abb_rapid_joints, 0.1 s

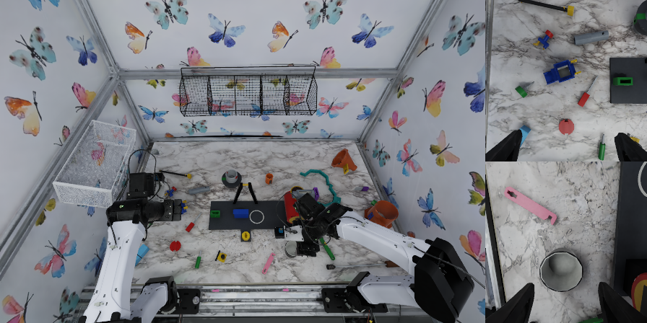R joints 38 76 46 -49 -11 -50, 167 -132 71, 2 27 -96, 100 -2 1, 72. L joints 5 59 58 -61 4 4, 242 319 191, 48 -2 -88, 0 -100 2, 92. Camera -114 60 881, 63 0 -77, -1 -100 0
T_ROB_R: MoveAbsJ [37.7,75.6,45.5,-49.3,-11.0,-50.3], vmax, fine, tool0;
T_ROB_R: g_MoveTo 72.0;
T_ROB_L: MoveAbsJ [5.4,58.8,58.3,-60.9,3.9,3.9], vmax, fine, tool0;
T_ROB_L: g_MoveTo 92.2;

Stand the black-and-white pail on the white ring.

T_ROB_R: MoveAbsJ [37.8,76.4,45.8,-50.6,-11.2,-50.5], vmax, fine, tool0;
T_ROB_R: g_MoveTo 71.1;
